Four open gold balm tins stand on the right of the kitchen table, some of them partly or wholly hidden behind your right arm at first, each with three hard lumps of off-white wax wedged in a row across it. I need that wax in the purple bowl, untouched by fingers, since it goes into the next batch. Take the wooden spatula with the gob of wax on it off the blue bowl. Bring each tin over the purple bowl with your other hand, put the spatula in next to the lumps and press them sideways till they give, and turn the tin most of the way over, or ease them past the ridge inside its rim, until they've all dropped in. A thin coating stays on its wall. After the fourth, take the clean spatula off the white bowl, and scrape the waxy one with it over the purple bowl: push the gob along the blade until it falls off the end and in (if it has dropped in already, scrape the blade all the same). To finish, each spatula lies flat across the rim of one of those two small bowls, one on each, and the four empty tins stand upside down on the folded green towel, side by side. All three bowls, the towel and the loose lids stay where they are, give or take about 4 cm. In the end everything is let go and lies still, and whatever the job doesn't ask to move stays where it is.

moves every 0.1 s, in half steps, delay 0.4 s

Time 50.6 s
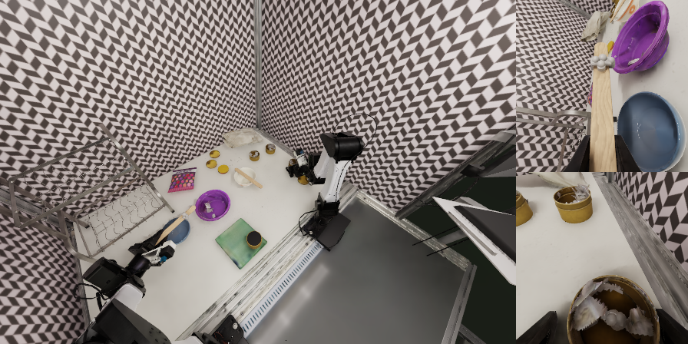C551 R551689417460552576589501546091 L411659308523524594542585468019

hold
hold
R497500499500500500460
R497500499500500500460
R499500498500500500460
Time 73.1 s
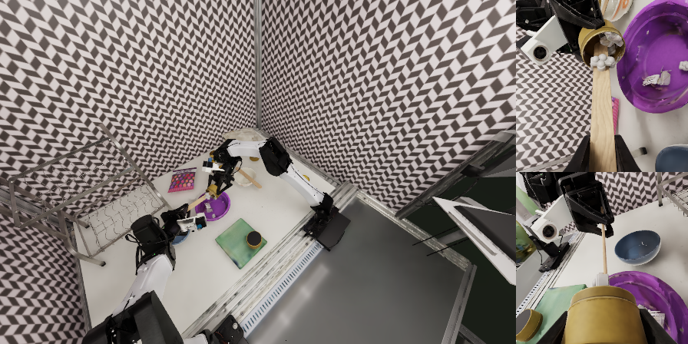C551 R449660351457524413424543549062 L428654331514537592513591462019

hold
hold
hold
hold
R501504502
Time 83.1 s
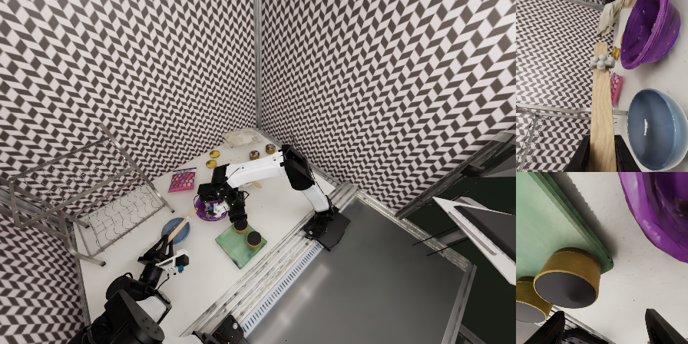C551 R482672332521598499483504598077 L416660304508509599525596489019

R508468645493532581508
R509468647500530582500
R510468653512528583500
R512464657522528583500
R513458663532526580500
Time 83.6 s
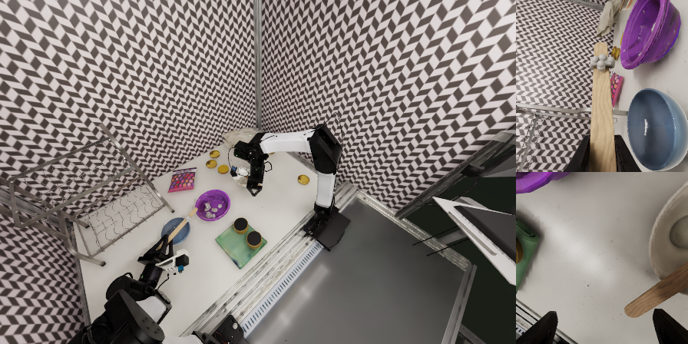C551 R496669366488598484513518598091 L416660304508509599525596489019

R515452668542526577500
R518448674551526573500
R523450676558526570500
R528452676566526562500
R535456677569528555500
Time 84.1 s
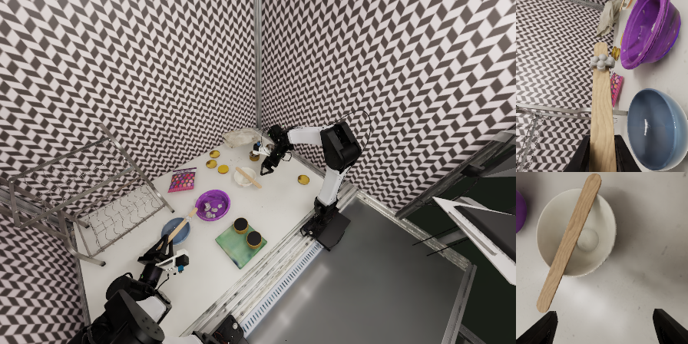C551 R508670396447585497534525591091 L416660304508509599525596489019

R539462668569528546500
R543464661570528539500
R535484623553520527500
R526502585537514517500
R510488548528506511500
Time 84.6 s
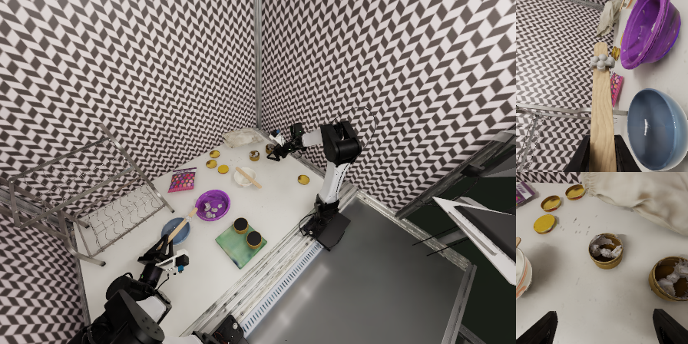C551 R519671427427560533549514586091 L416660304508509599525596489019

R499474530521502507500
R497462521519500506500
R497466517516500506500
R498470514513500505500
R497472512512500503500
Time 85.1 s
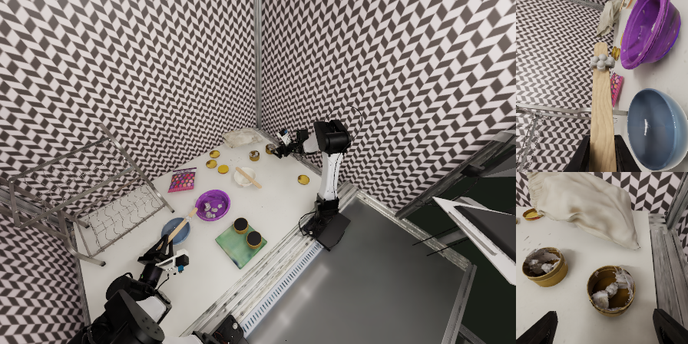C551 R526677443427544551559505580091 L416660304508509599525596489019

R498476510511500504500
R499482507508500503500
R500486504
R501492502
R503496501
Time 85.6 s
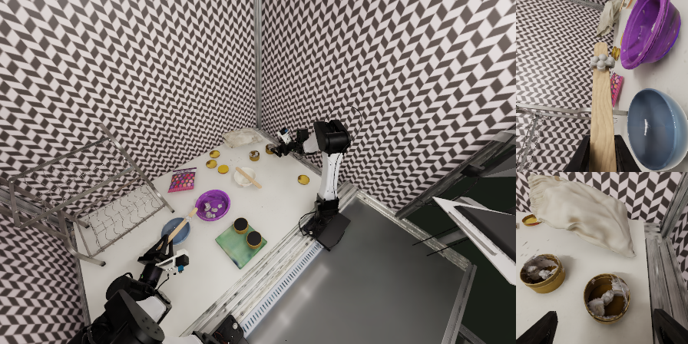C551 R526675445426541554560502580091 L416660304508509599525596489019

R502496499
hold
hold
hold
R490500512505500502500
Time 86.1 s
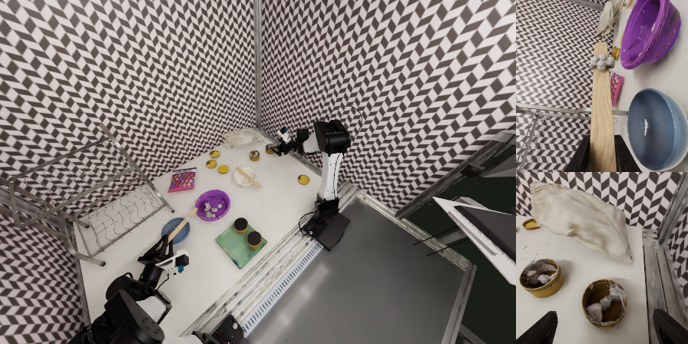C551 R526673446426538555559500580091 L416660304508509599525596489019

R482502522512502505500
R468524531513502509500
R460554537512502510500
R458570532506500508500
R462562532507502505500
R476542527507502505500
R481534525505504502500
R488524517
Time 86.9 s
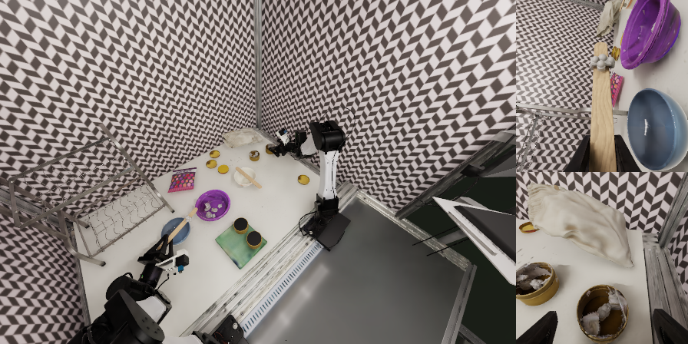C551 R522678448424533556559500581091 L416660304508509599525596489019

R491516513
R493512512
R495514512
R495514512
R495516512
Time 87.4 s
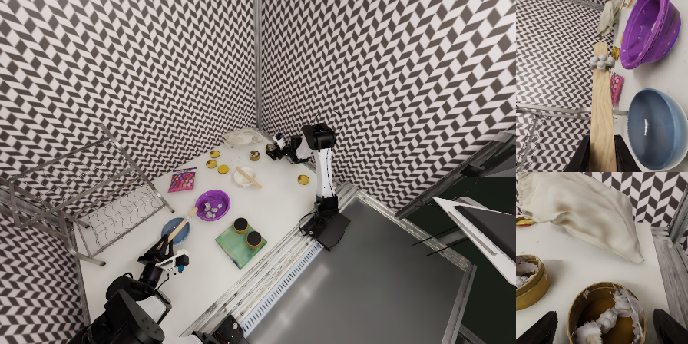C551 R519686450423531555559501581091 L416660304508509599525596489019

R495514507
R497510504
R501504502
hold
hold
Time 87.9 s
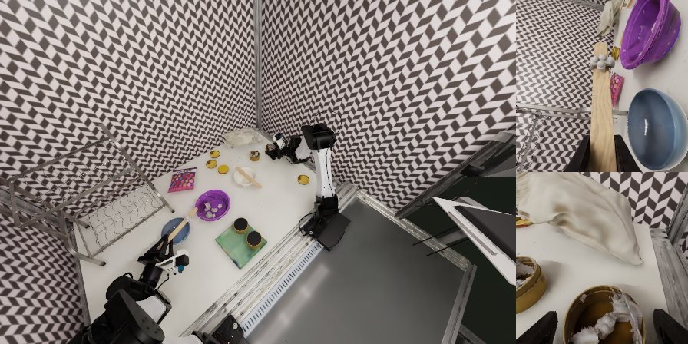C551 R518686451423530556559500581091 L416660304508509599525596489019

hold
hold
R500502500500498500460
R500500500500498500460
R500500500500498500460
R499500498500498500460
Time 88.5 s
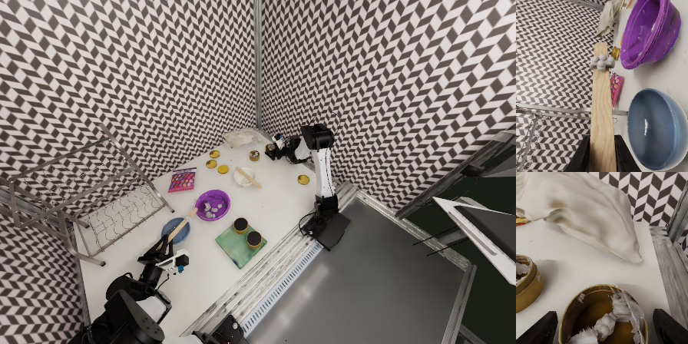C551 R518687452424531557560500580091 L416660304508509599525596489019

R498500496500498500460
R498500496500498500460
R508498476491500495490
R518498454481502489490
R528504429467504469490
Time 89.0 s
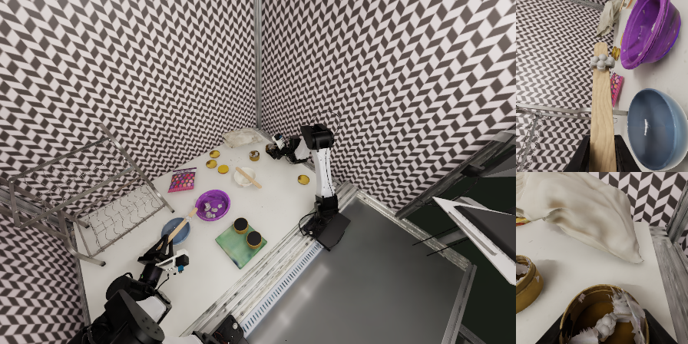C551 R518687452424531557560500580063 L416660304508509599525596489019

R535510416454504451490
R538504417454502438490
R538506413454498433490
R539510407453492427490
R544508407453488423490
R550500402454482414490
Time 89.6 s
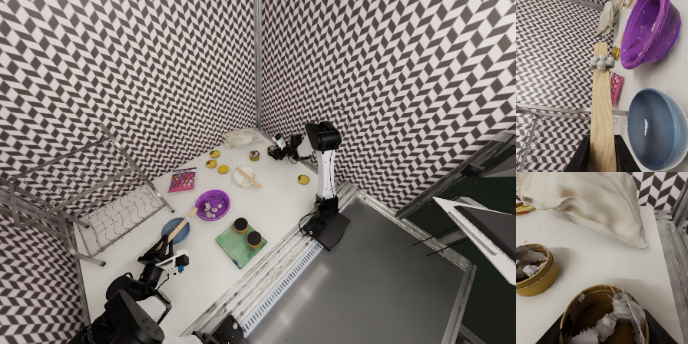C551 R521685445429547553561503579063 L416660304508509599525596489019

R554494396454476409490
R555486393455468406490
R557482392455462406490
R557484397455456406490
R557494399452452406490
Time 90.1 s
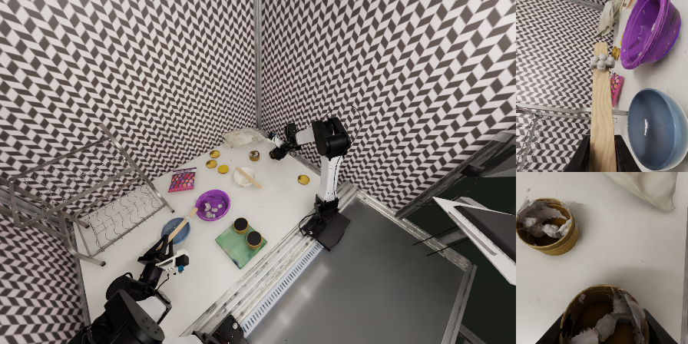C551 R524683434453581535556496583063 L416660304508509599525596489019

R548510406453452412490
R537512415457452416490
R525520432468464440490
R516528450481476460490
R526532458485488474490
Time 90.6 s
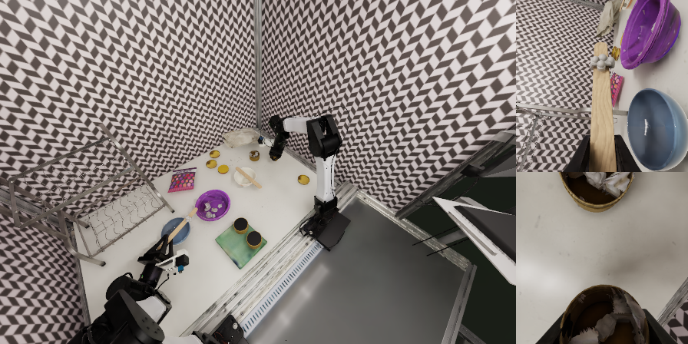C551 R524677424493599513530490595063 L416660304508509599525596489019

R531532467487494482490
R533526471488496484490
R527518473489496487490
R525510479492498488521
R523506480492498488521
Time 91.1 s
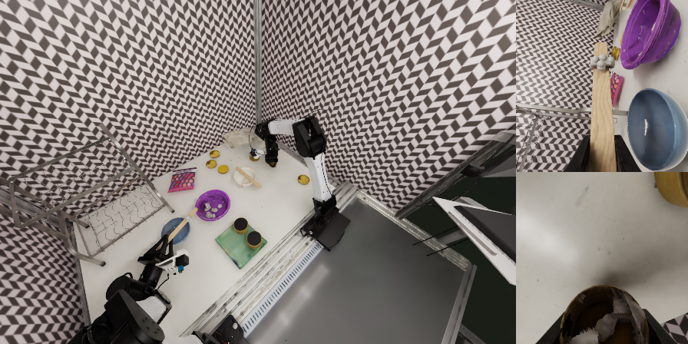C551 R521683417516599502510496599063 L416660304508509599525596489019

R524504477492498488519
R524504477492498488500
R523504478491498491500
R518500482492498493500
R500480491496496511500
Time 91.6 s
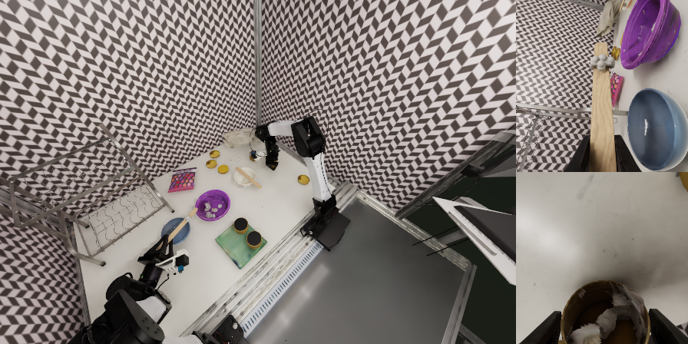C551 R522685416518598501509497600082 L416660304508509599525596489019

R483462497498494528500
R470456508505494551500
R452450521511494573500
R446450526518494596500
R435452531521492612500
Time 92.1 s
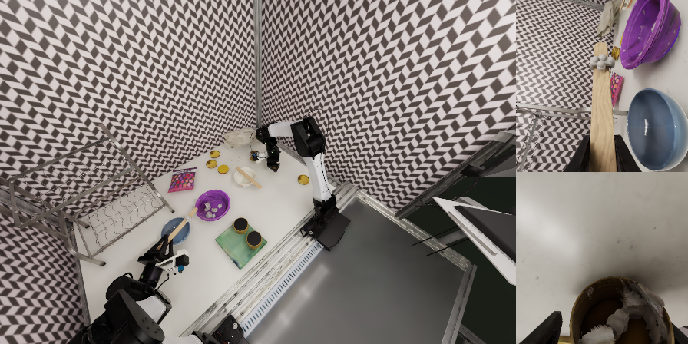C551 R525686413521598498507501600082 L416660304508509599525596489019

R439458530524490617500
R437456535528488622500
R440454536529488624500
R446446535532488625500
R453440536535488623500
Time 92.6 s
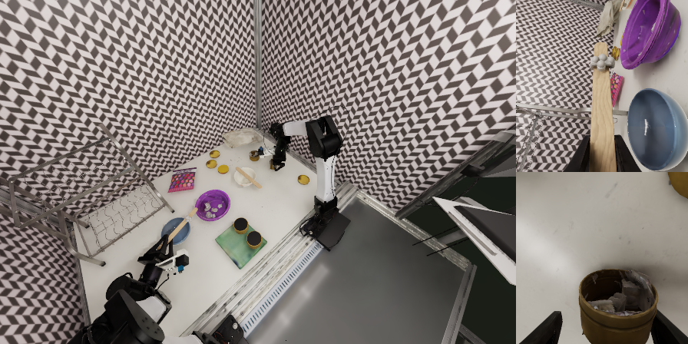C551 R525683412481598499508503600082 L416660304508509599525596489019

R461436534536488620500
R470450526531488609500
R482466513523490598500
R488476503514492571500
R493482499508496549500
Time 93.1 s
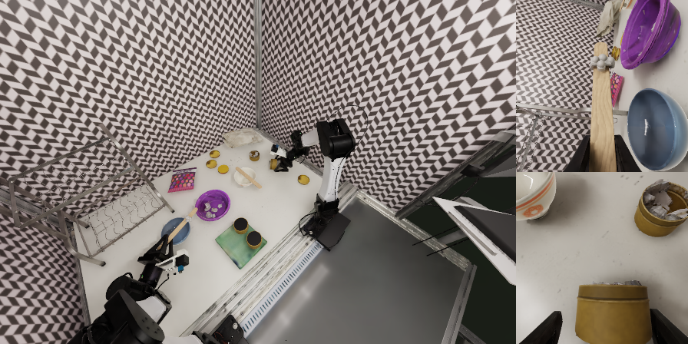C551 R524684413431572505510502599082 L416660304508509599525596489019

R492470506511494532500
R493466508510494522500
R494466510511494517500
R495470507509496514500
R496472506509496514500
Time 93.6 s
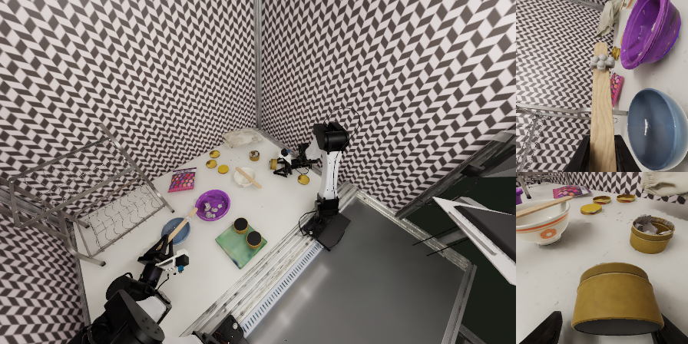C551 R523688412406533509511504599082 L416660304508509599525596489019

R496474506506496513500
R499480503505496511500
R498488501503498507500
R500492500
hold
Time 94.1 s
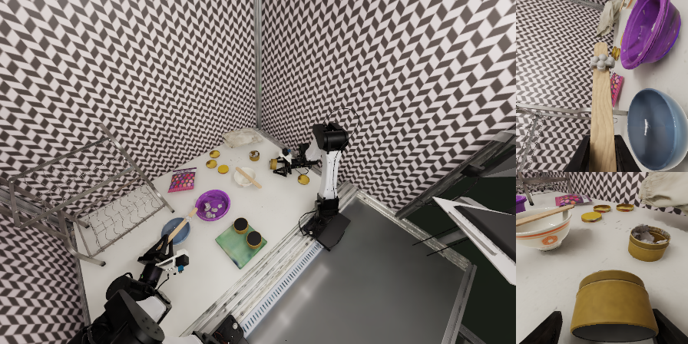C551 R522686413404528509510501599082 L416660304508509599525596489019

hold
R501504497
R500504500
hold
hold
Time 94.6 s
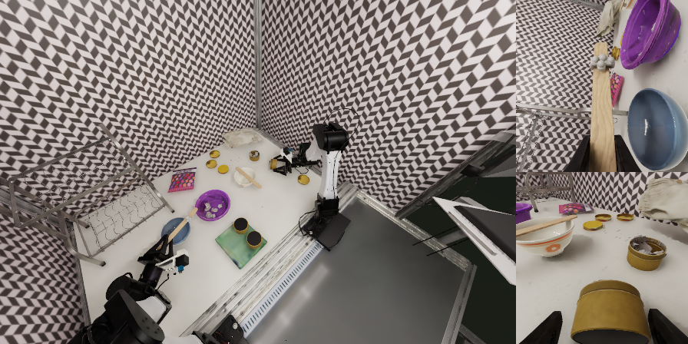C551 R522684413403524508509499600082 L416660304508509599525596489019

hold
R500502500499500498460
R500502500499500498460
R501502502499500498460
R501502502499500498460
R501502502501500497460
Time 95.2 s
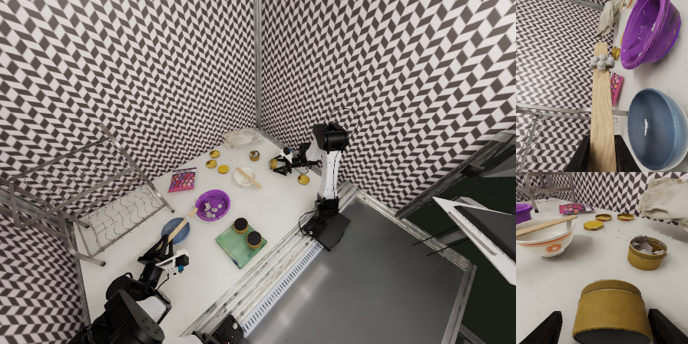C551 R522684413403524508509500600073 L416660304508509599525596489019

R501502502499500498460
R494476496496502497490
R488450488492502497490
R458422460498492496490
R432402438510478497490
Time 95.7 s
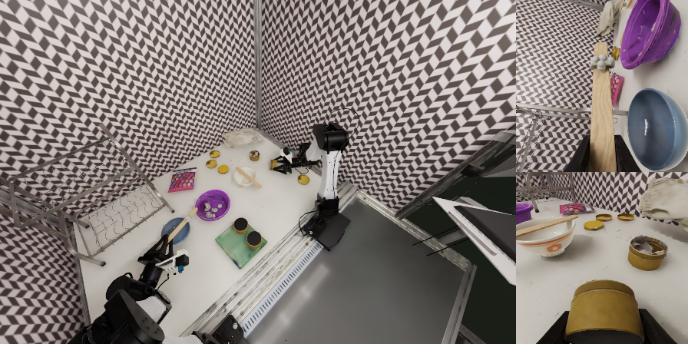C551 R522684413403524508508500600062 L416660304508509599525596489019

R403412414517462498490
R394432405520454499490
R391454404522452500490
R389458409528452502490
R388458412532452507490
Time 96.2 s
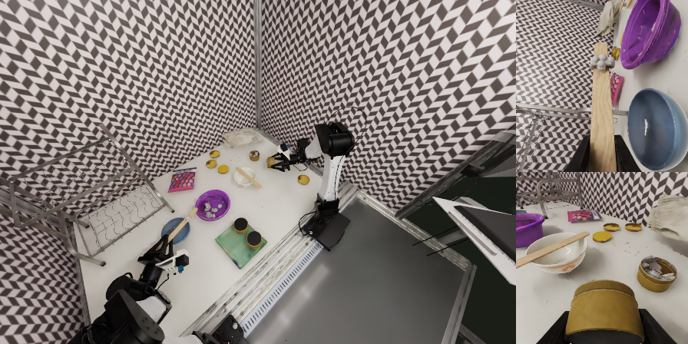C551 R515672407403525502502498600062 L416660304508509599525596489019

R386456413534452510490
R386462411532450511490
R387468408528450513490
R388482408526450512490 L504510513491500491490
R391496404521450512490 L507520528483502484490
